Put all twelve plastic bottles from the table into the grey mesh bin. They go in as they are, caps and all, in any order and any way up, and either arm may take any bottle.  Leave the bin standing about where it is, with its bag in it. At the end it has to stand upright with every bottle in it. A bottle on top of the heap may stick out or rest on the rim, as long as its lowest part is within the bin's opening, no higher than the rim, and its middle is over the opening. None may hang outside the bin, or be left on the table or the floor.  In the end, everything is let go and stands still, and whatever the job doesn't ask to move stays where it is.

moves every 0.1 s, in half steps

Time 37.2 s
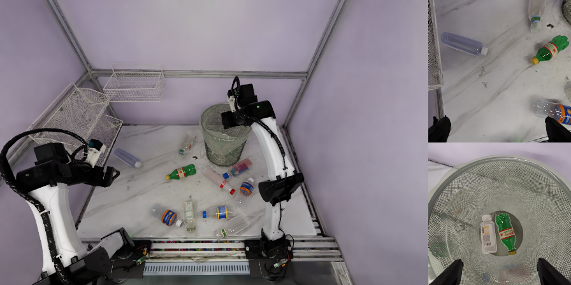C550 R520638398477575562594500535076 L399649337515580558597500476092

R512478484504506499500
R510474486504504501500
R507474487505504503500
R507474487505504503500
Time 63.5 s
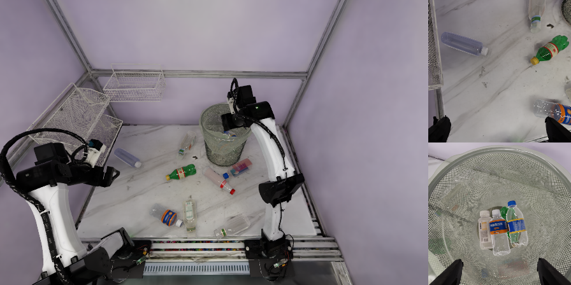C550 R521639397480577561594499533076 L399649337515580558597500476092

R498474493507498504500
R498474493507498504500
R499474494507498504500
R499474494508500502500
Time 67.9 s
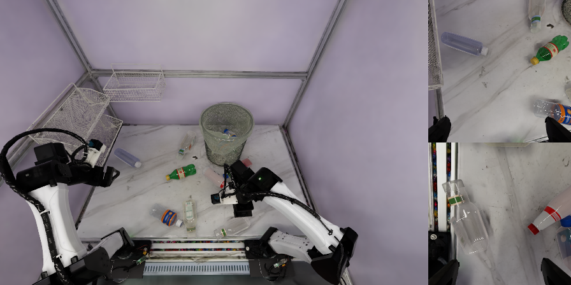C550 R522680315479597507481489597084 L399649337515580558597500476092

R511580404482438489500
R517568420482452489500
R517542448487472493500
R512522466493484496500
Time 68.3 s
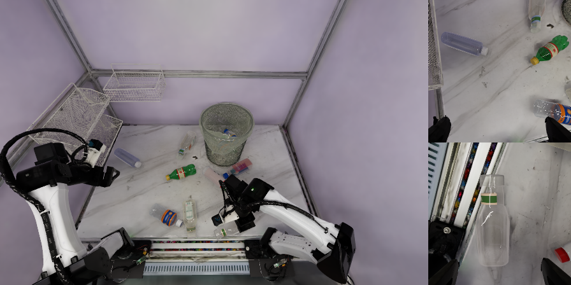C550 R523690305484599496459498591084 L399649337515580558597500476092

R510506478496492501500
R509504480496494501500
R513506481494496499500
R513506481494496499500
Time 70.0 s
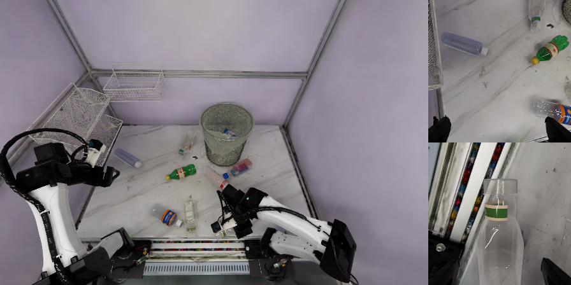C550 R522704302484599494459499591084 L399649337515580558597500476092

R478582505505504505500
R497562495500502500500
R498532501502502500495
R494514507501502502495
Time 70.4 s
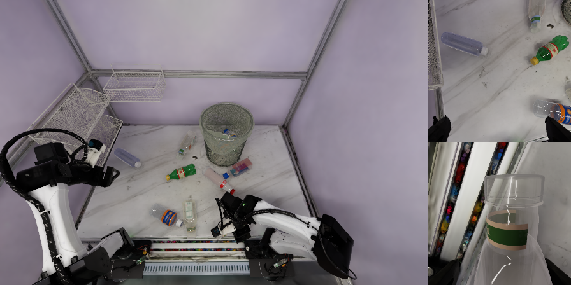C550 R523714300486599492459501591082 L399649337515580558597500476092

R489504510503500503490
R490502508503500503490
R492502506501500502490
R494502507501500502490
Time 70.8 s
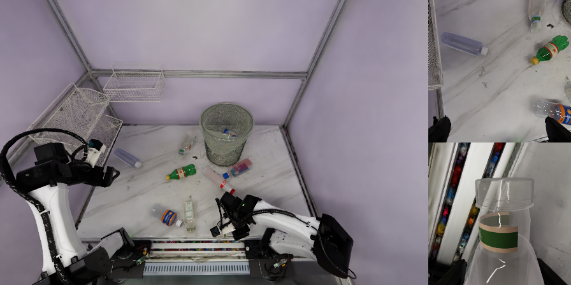C550 R522714301484599493459500591068 L399649337515580558597500476092

R495502505502500500490
R497500503502500500490
R500500502500500500490
R500500502500500500490
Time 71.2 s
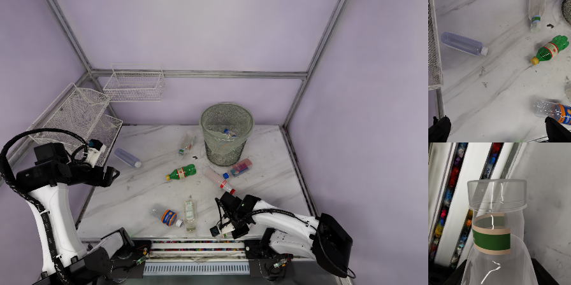C550 R522714301484599493459499591057 L399649337515580558597500476092

R500500502500500500490
R500500502500500500490
R500500502500500500495
R500500502500500500495
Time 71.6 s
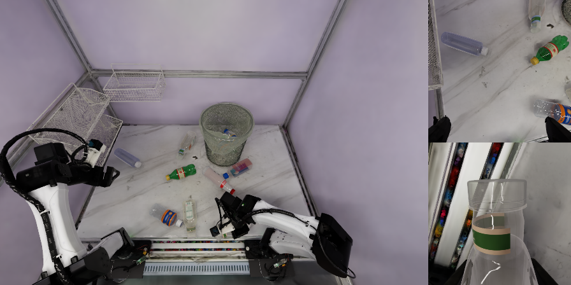C550 R522714301484599493459500591057 L399649337515580558597500476092

R500500500500500500495
R500500500500500500505
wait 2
R520450493496504491500
R543400484492508482500
R531354518501528488500
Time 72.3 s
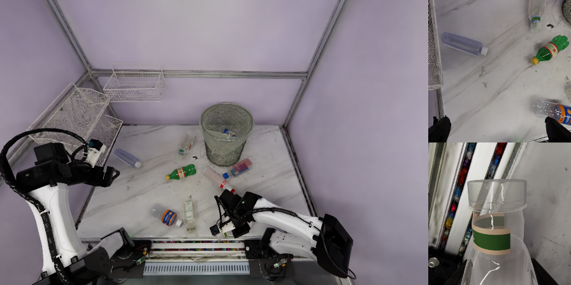C550 R522706301486599493461501592057 L399649337515580558597500476092

R516336551512548495500
R509344582518566500500
R505354598522576503500
R504364610522580510500
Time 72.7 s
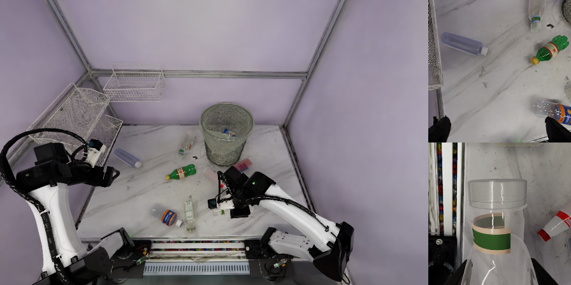C550 R520683314481598506485491599057 L399649337515580558597500476092

R500366617523582516500
R496364625525580525500
R493362628528578529500
R493360632530574536500
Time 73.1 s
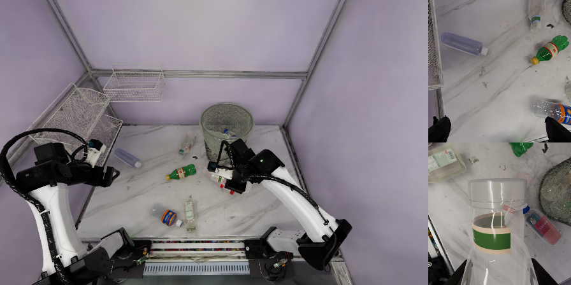C550 R517658336475592530531478593057 L399649337515580558597500476092

R493358632531570541500
R495356637532568547500
R493352640535564552500
R496350641536560556500
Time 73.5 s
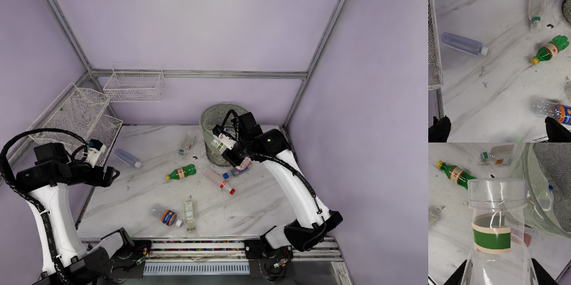C550 R516638357470580551563477574057 L399649337515580558597500476092

R496348641537556558500
R501356646534554562500
R505364649532554563500
R510422653517552558500
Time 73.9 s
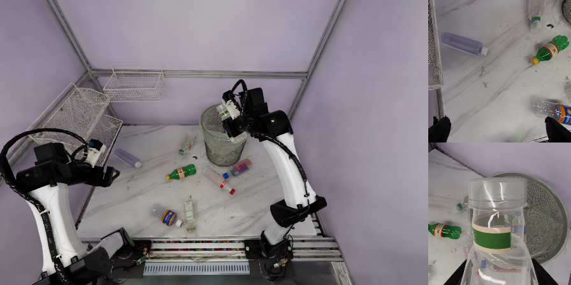C550 R517620380468564570585488550057 L399649337515580558597500476092

R516472654504550552500
R517538634487542538500
R515576615477536527500
R505596580473526516500
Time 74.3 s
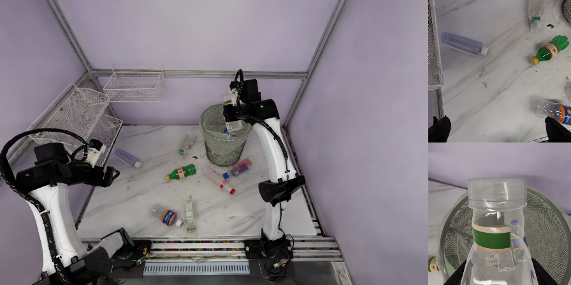C550 R519631402473567569595505531057 L399649337515580558597500476092

R497598555473518510500
R490592533474510504500
R486596523473506502500
R481602518474502498500
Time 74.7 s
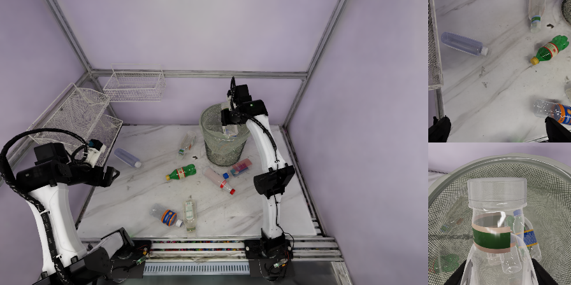C550 R518647407476577559596511526057 L399649337515580558597500476092

R476608515472500497500
R468606513476496496500
R463604516478496497500
R454600513482492500500
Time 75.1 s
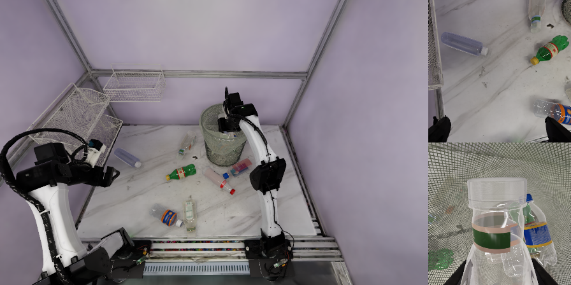C550 R515663409478586546596512525057 L399649337515580558597500476092

R449594516485492501500
R453590517489492502500
R454586520492492500500
R465572516494494501500
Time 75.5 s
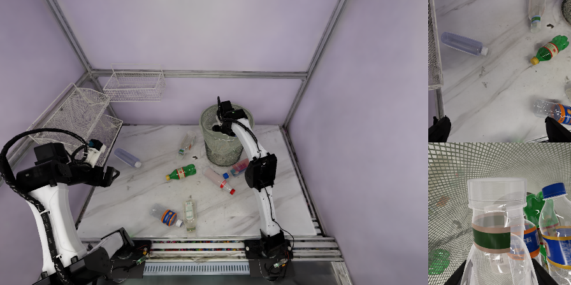C550 R509680409477591535595513528057 L399649337515580558597500476092

R474558514496496499500
R485532511500498500522
R489512510502500500522
R491502510504500501514
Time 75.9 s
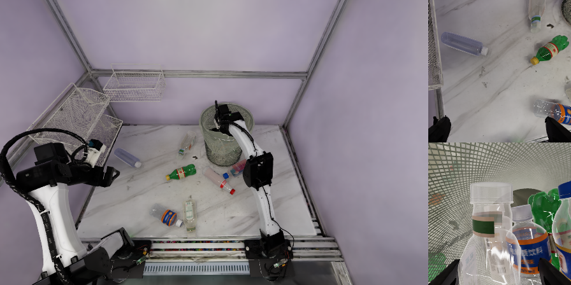C550 R507687410477592531595514529078 L399649337515580558597500476092

R491500510
R491500510
R491498510
R498456510511500507500
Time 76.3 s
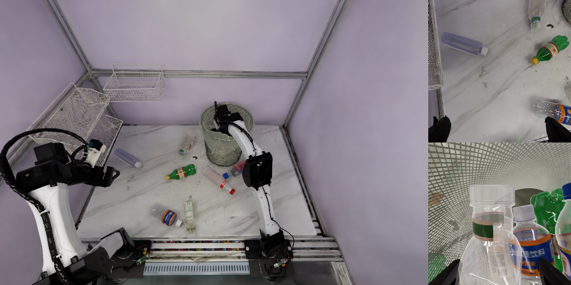C550 R506688410477592531595514529078 L399649337515580558597500476092

R504414509517502514500
R513386507522502520500
R516366502526502521500
R527342500530504522500
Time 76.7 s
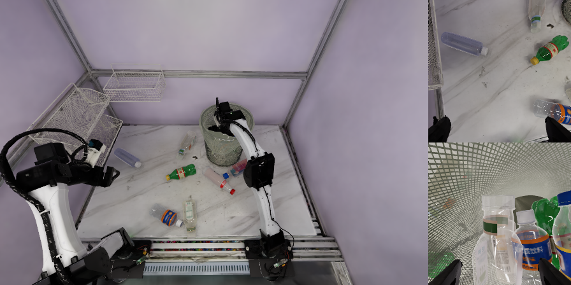C550 R506680411471589536593518531078 L399649337515580558597500476092

R531330501534504521500
R534328496536504519500
R539338485534504514500
R548348471532504506500
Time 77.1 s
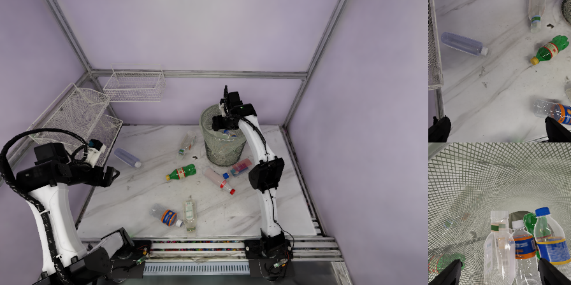C550 R510660412466580549593521531078 L399649337515580558597500476092

R557354462533504498500
R565366438531504483500
R571378419528504470500
R560414416520502468500
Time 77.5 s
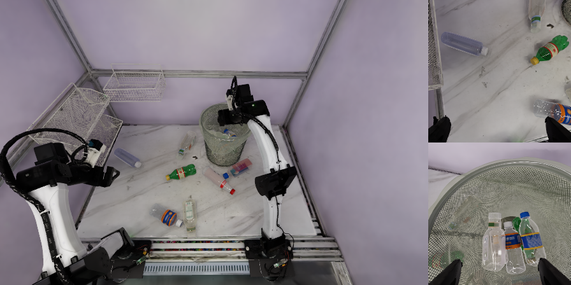C550 R517641404470574561594511532078 L399649337515580558597500476092

R546448423511500470500
R525480446503498478500
R516492469501498486500
R514494483502500492500
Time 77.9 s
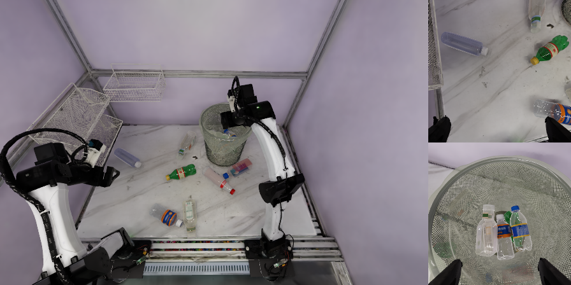C550 R520638398476575562594502534078 L399649337515580558597500476092

R515492487501502494500
R514486487
R514482487505502497500
R511480488
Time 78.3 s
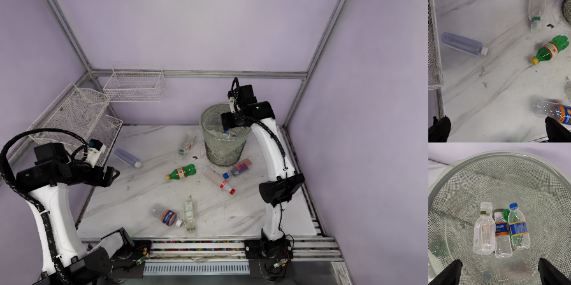C550 R520639398478576561594501533078 L399649337515580558597500476092

R509482490
R505488495
hold
R500504502
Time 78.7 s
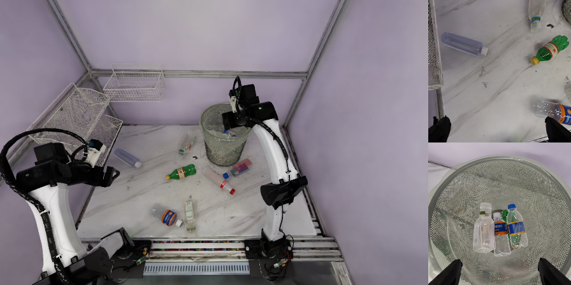C550 R522636396478574563594500533078 L399649337515580558597500476092

R499506504
R499504504
R499504504
R499504504
R500504502
R498504501
R498502501
hold
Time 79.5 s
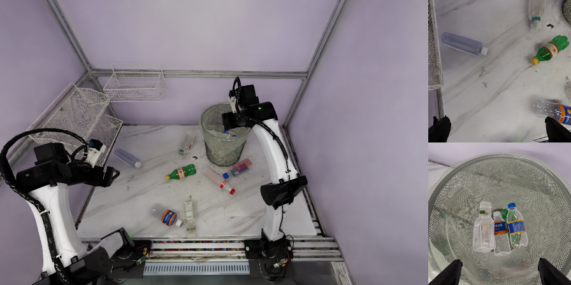C550 R522637396478575563594500533078 L399649337515580558597500476092

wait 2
R472496456493488496510
R444494408485478492510
R415492374482468491505
R405484357482462489500
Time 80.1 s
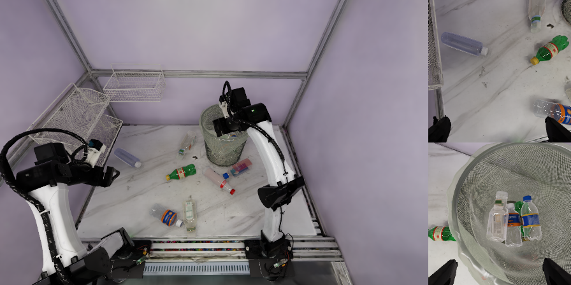C550 R511638385473579555590500544087 L399649337515580558597500476092

R414486355484464490500
R421494359482466489500
R423522360477466486500
R420540363471468483500
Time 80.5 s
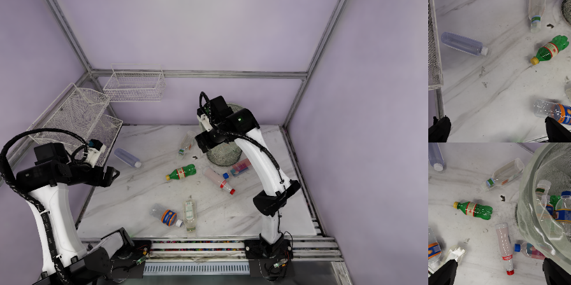C550 R493638364466584542577500563087 L399649337515580558597500476092

R419566369470470478500
R419586377469472474500
R415610391470476470500
R411622400472478471500
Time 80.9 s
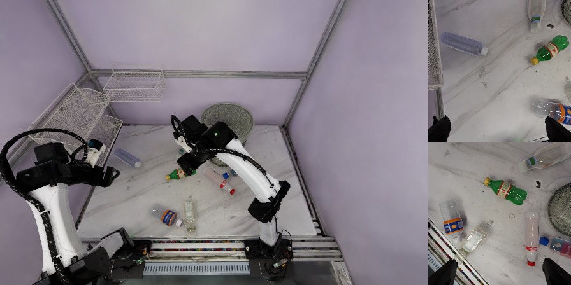C550 R478648344468592524563502577087 L399649337515580558597500476092

R408630405480480472500
R402630410485480478500
R402628412492482484500
R399626416495484488500
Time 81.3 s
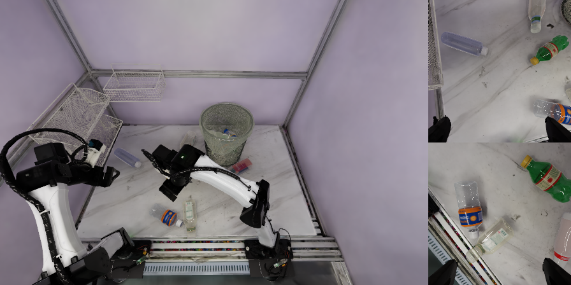C550 R462668327477596512551502586087 L399649337515580558597500476092

R410622422498486491500
R419616427499486494500
R446600442498490489500
R470584454497494487500
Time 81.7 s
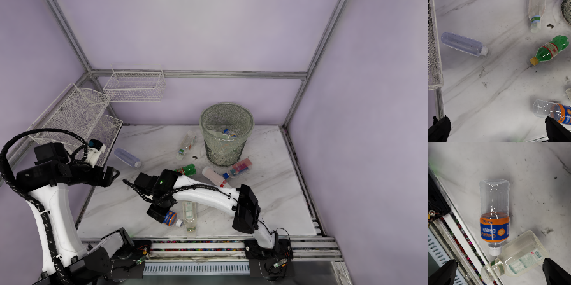C550 R451682315479597509543501590087 L399649337515580558597500476092

R487556476498498489500
R502538490498502489500
R507524498500502492500
R509522498500502492500
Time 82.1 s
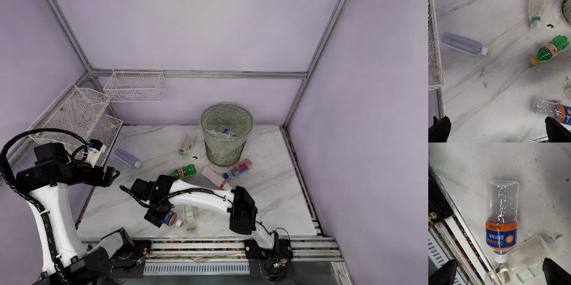C550 R449687312479598508541501591087 L399649337515580558597500476092

R511522498498502489500
R511522497498502489500
R511520497498502489500
R511514497498502491500
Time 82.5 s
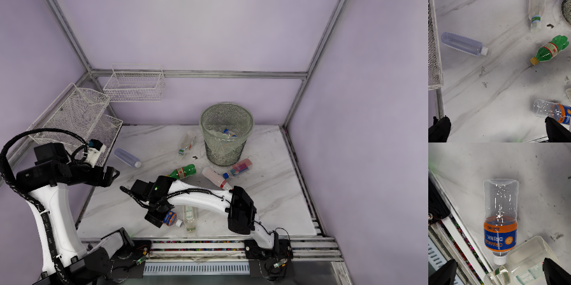C550 R449689313482598508542500591087 L399649337515580558597500476092

R509506496
R505500497
hold
hold
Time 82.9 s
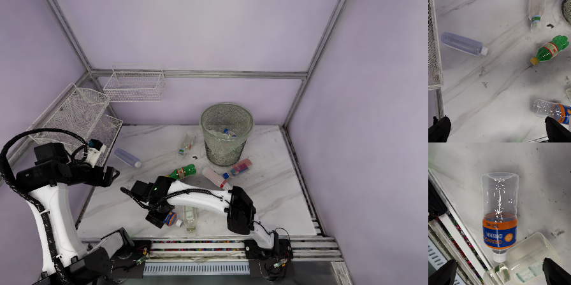C550 R450690312484598508543500590087 L399649337515580558597500476092

hold
R496498499
R496498501
R496496501
R498496501
R496496501
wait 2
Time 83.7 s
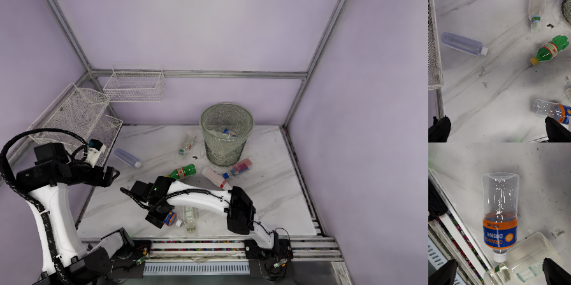C550 R450690312484598508543500590087 L399649337515580558597500476092

hold
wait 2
R470538511504500509500
R439578522506500518500
R448612520505500514500
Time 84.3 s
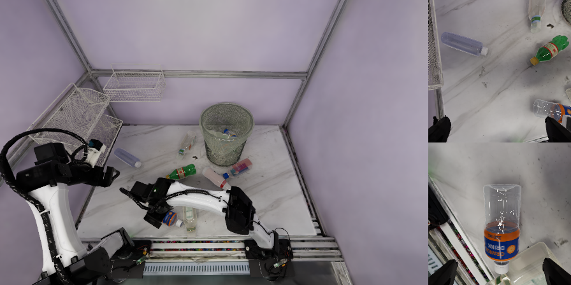C550 R446695313480598509543500590087 L399649337515580558597500476092

R468632515501500504500
R498606508499500498500
R514576503499500496500
R510538502499500498495
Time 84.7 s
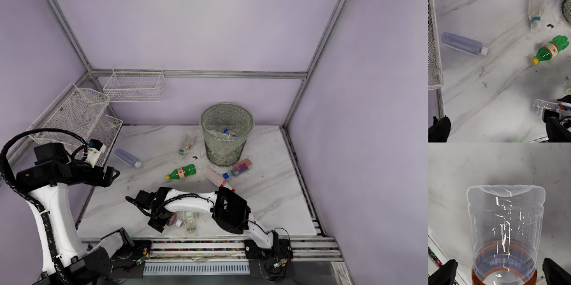C550 R446711313484598508543499590087 L399649337515580558597500476092

R506518501500500500495
R501508504500500502490
R503508503500500500490
R507510504498500500490
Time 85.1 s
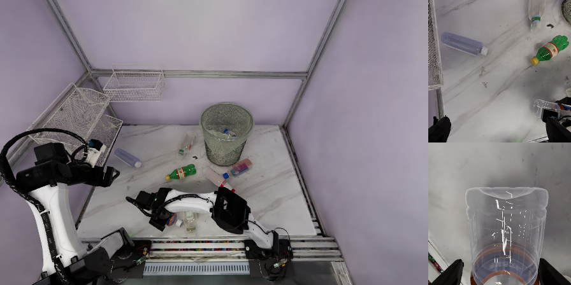C550 R446712313483598508543500590075 L399649337515580558597500476092

R508510502499500498490
R508508500499500498490
R506504499499500498490
R504504499498500500490
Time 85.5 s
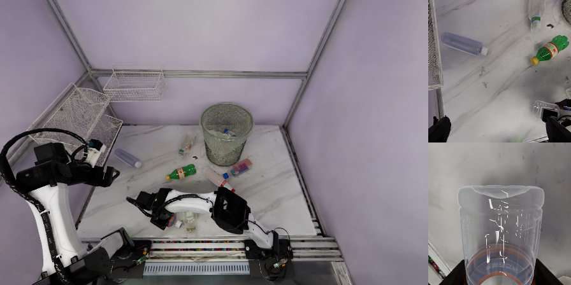C550 R446713313483598508543500590062 L399649337515580558597500476092

R504504499498500500490
R504504499498500500490
R504504499498500500495
R504502499500500500495
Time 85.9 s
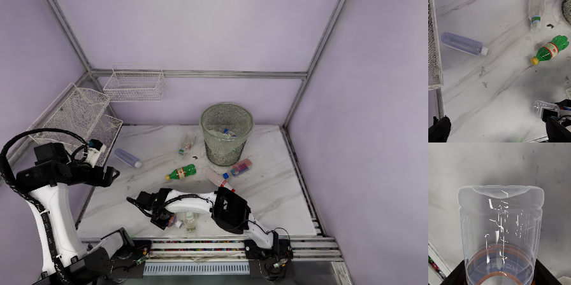C550 R446713313483598508543500590061 L399649337515580558597500476092

R504502499500500498495
R504502499500500498505
R504502499
R504502499
R504504499
R504502499
R504502499
R504502499
R504502499
R504502499
R504502499
R504502499
hold
R521448499498500493500
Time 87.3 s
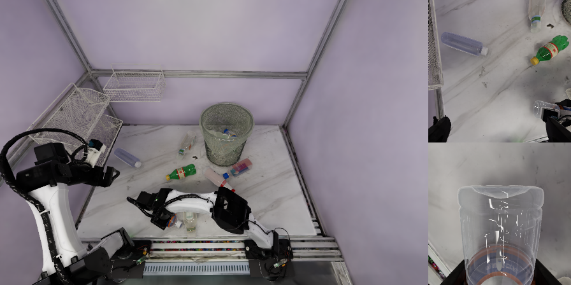C550 R446713313483598508543500590061 L399649337515580558597500476092

R537396501497502487500
R537344524503504497500
R519302550509508515500
R521294581520510528500
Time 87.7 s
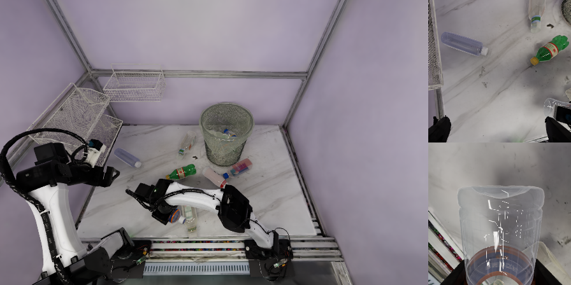C550 R452698316489599507545499589061 L399649337515580558597500476092

R531292600527510533500
R543302609533512533500
R544312614535512533500
R546318616539514534500
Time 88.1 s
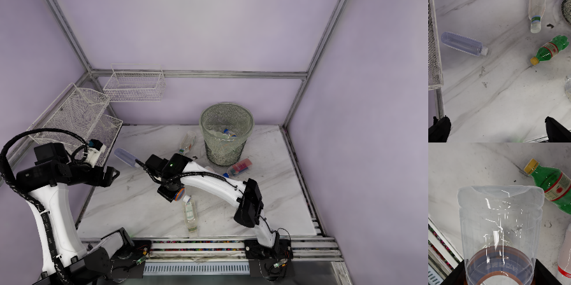C550 R459675333479596519552495585061 L399649337515580558597500476092

R550320617543514535500
R554318618549516537500
R556312619552516539500
R557308621556518538500
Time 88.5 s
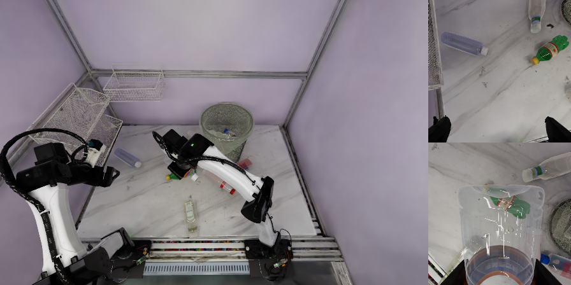C550 R467659349473590533560488579061 L399649337515580558597500476092

R558306623558518539500
R562306624563520536500
R569308622566522535500
R578312618567526531500
